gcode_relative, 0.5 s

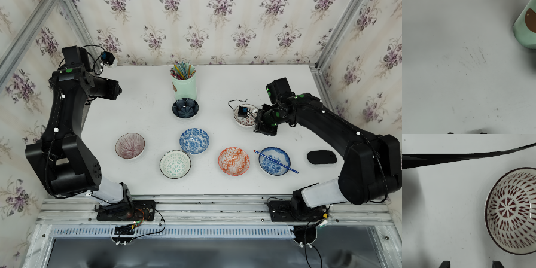R 290 -174 113, 31 29 -91, 94 -21 25, 32. L 375 344 223, 60 -17 -78, -26 -97 0, 18. Camera -179 29 818, 52 1 -85, 0 -100 -1

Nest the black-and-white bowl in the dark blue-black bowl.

T1 G91 G1 X8.4 Y4.0 Z-1.0 A-0.6 B-1.0 C1.3 S32.4
T2 G91 G1 X0.0 Y0.0 Z0.0 A0.0 B0.0 C0.0 S17.6
